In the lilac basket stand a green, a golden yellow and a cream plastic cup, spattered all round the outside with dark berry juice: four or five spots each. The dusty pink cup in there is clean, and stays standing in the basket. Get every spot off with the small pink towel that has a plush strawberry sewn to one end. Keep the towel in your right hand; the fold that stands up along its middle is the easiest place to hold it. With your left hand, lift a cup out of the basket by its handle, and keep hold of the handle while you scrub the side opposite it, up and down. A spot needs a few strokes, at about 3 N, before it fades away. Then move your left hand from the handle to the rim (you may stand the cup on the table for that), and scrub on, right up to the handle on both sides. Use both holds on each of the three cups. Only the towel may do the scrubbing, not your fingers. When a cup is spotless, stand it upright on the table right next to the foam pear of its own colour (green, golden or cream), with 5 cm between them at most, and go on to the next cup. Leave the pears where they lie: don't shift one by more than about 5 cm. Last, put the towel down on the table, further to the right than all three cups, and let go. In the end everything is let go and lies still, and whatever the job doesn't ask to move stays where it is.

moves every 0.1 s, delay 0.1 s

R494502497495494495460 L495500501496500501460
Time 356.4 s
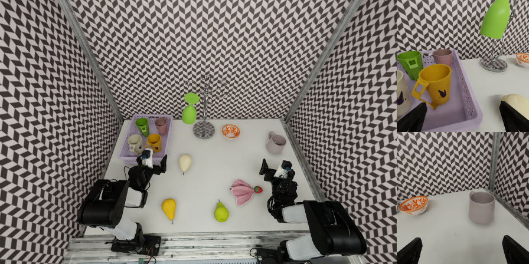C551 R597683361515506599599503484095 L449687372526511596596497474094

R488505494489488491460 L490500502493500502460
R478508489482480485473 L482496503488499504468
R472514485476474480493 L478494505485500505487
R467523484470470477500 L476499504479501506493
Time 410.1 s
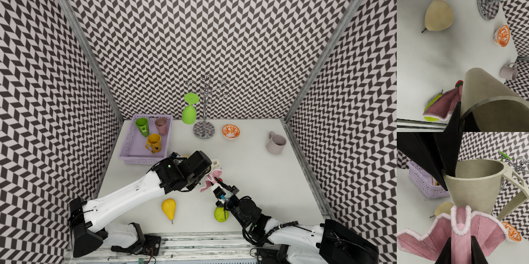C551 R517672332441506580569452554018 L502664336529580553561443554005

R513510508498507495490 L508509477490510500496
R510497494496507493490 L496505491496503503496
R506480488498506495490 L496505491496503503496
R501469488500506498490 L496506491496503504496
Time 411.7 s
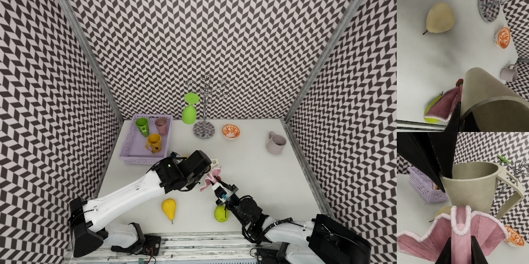C551 R517671332439501579570454555018 L501665337527580553561443555005

R532519479491509486490 L497502493499506504496
R528507474494506490490 L493502498501508506496
R518506484496503493490 L492502499501507506496
R510514494496503493490 L492502499501505505496
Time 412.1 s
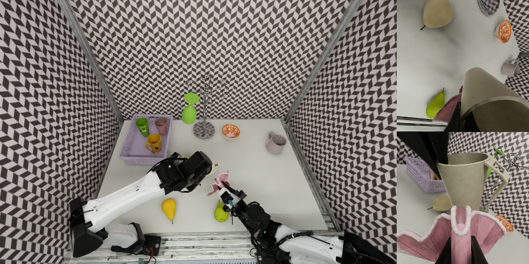C551 R525671326444508582570451552018 L502665335530581551564443552005

R505517501496503493490 L493504498500503504496
R503513501497502495490 L493505498499502504496
R502507500498501497490 L494505499499502504496
R501504500 L494506499499502504496
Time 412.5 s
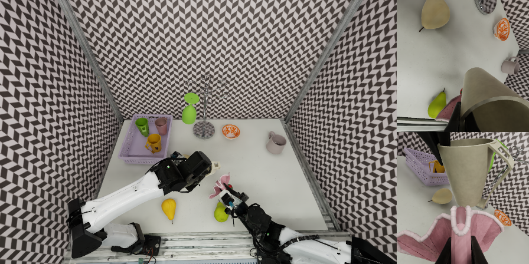C551 R527675325446513583568449553018 L502664335531580551566443549005

L494506498499501503496
L494506498498500503496
L495505498
R499498500 L497503499
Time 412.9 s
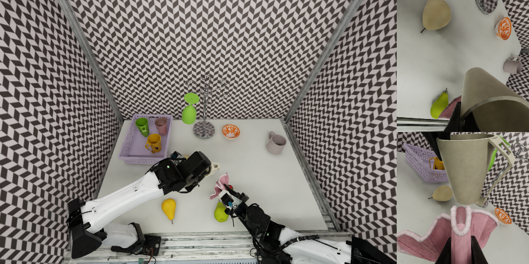C551 R527676325446515583567448553018 L502665335530581550568445548005

R499498500 L499502499
R499498501 L500501500
R500498501
R500498501
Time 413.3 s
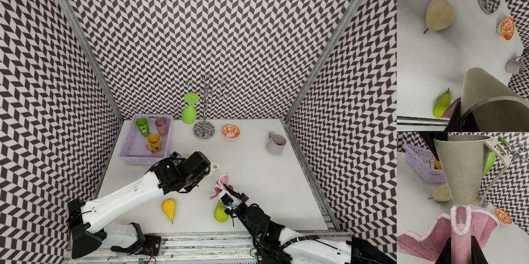C551 R527676325446515583567448553018 L501665334529582549568446549005

R500498501
hold
R500498501 L498508516498507505496
R500498501 L496516532496515511496
L495527553492525518496
R499498500 L500532563490535522496
L503535566488542524496
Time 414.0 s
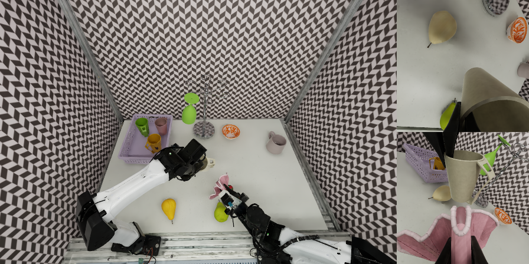C551 R527676325446515583567448553018 L497671347523588541579458546005

L504537564488546525496
L503541553488544523496
L500545543488540521496
L497542521490529516496
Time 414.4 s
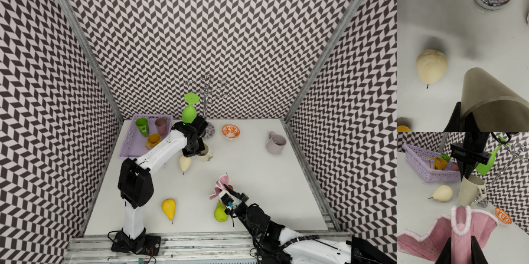C551 R527676325446515583567449553018 L498683373513596524597483517005

L497537505493519510496
L497526494495511506496
L499519495497506503496
L501517498499504501496
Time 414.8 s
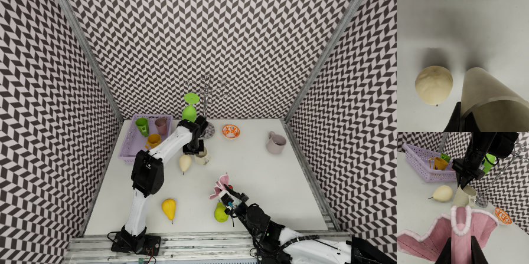C551 R527676325446515583567449553018 L497694377506599515600493500005

L502519499
L502515499
L503508501
L503503501
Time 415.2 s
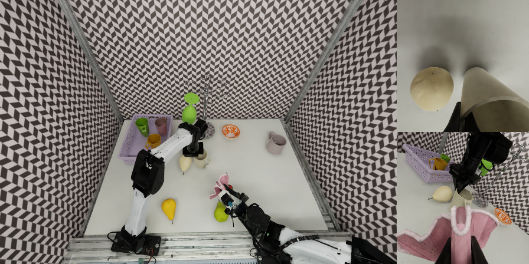C551 R527676325446515583568449553018 L496698377506599514600494498005

L502503500
L502504499
L502504499
L501504499
L501504498
L501504498
L501504498
L501503499
L501503499
L501503499
L501502499
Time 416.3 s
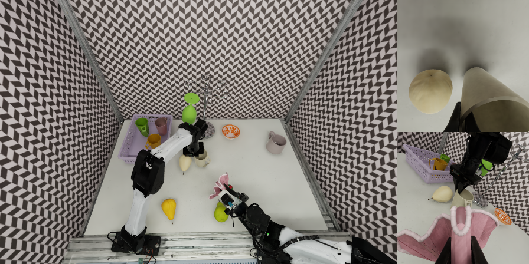C551 R527676325446515583568449553018 L497698377507599515600494497005

hold
hold
hold
hold
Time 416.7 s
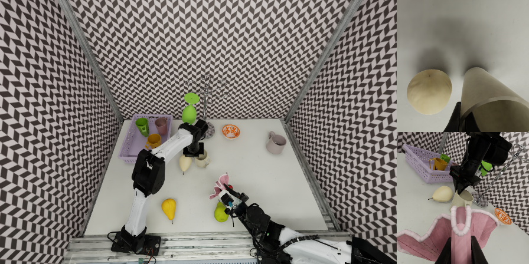C551 R527676325446515583568449553018 L497699377506599514600494497005

hold
L500499500500500500538
L500499500500500500538
L500499500500500500525
hold
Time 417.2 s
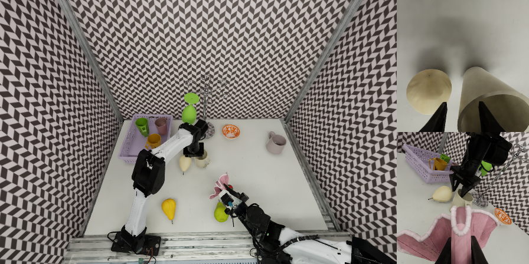C551 R527676325446515583568449553018 L497699377506599514600494497042

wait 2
L499483498
L498466496
L480453498502504500500
L461450498504509500500
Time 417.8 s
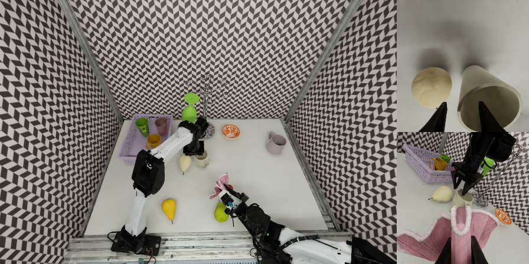C551 R527676325446515583568449553018 L498694377507599515600493496042

L435465499505515500500
L418473506509519499500
L413483511512523498500
L421489517514527497500
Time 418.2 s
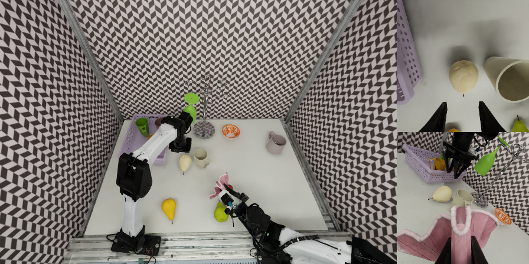C551 R527676325446515583568449553018 L478686376508598516599494485042

L428492519516530496500
L430492520517531496500
L429491519518532496500
L430489519518532496500
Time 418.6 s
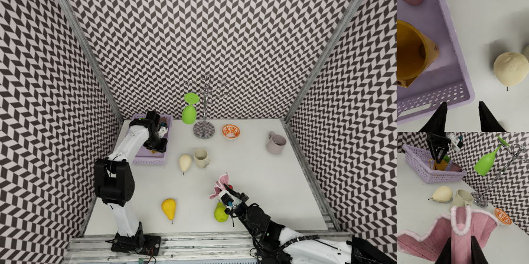C551 R527676325446515583568449553018 L450687380514597521593494464042

L436492517518532496500
L442497516516531496500
L468509516513524497500
L491520516509518498500
